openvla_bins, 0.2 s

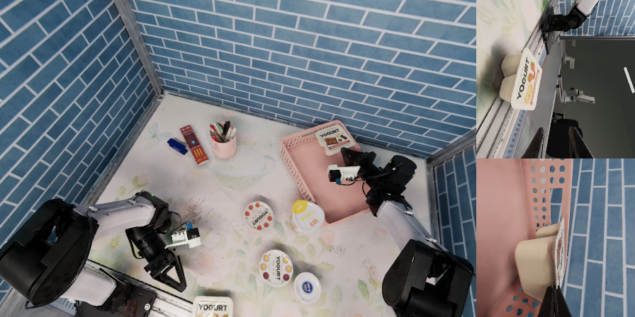R 370 -26 764, -36 -65 67, -14 -68 -72, 2. L -142 315 550, 67 72 -18, 12 -34 -93, 26. Camera 752, 0 -47 -88

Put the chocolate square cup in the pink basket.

128 127 127 129 128 128 0 128 128 128 128 128 128 73
